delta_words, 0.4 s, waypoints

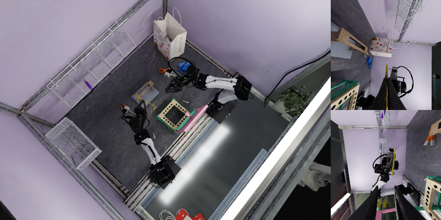R 16 1204 455, -85 2 -52, 2 100 -1, 31. L -133 1242 394, 12 14 98, -6 -99 15, 2. Camera 1498, 0 96 27, 100 0 0

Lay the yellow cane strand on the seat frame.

R up 5 near 5 tipaway 1 ccw 2 tipleft 1 close 1 L right 11 up 42 away 12 tipaway 8 cw 5 tipleft 3 close 2
